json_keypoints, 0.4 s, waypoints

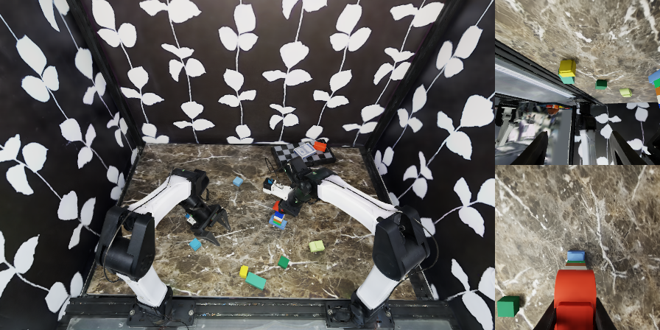R 314 -86 128, 16 30 -94, 88 -48 0, 31. L 200 127 148, -38 -59 -71, 87 -49 -5, 60. Camera -125 52 898, 64 -1 -77, 0 -100 1
{"right": {"points": [295.3, -121.4, 241.0, 292.0, -73.8, 128.0, 336.5, -98.0, 127.9]}, "left": {"points": [245.6, 198.1, 232.9, 235.4, 107.2, 145.5, 165.5, 146.6, 149.6]}}

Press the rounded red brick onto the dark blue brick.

{"right": {"points": [295.0, -118.0, 231.4, 305.9, -77.9, 118.4, 323.5, -87.5, 118.5]}, "left": {"points": [245.4, 198.2, 232.8, 235.2, 107.3, 145.3, 165.2, 146.6, 149.6]}}
